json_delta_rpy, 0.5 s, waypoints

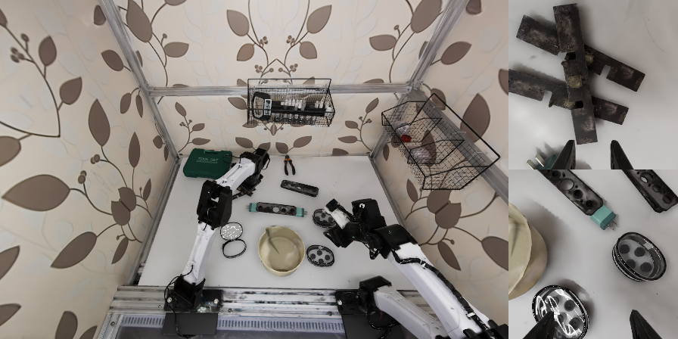R 211 -205 149, 48 36 -80, 60 -80 -1, 60. L 473 116 66, 25 18 -95, 76 -65 7, 28. Camera -145 48 887, 66 4 -75, 1 -100 -4

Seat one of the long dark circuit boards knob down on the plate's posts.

{"right": {"rotation": {"roll": 0.0, "pitch": 0.1, "yaw": 0.0}, "grip": 0.64}, "left": {"position": {"x": 1.6, "y": 12.1, "z": -4.0}, "rotation": {"roll": 1.6, "pitch": -0.5, "yaw": 8.1}}}
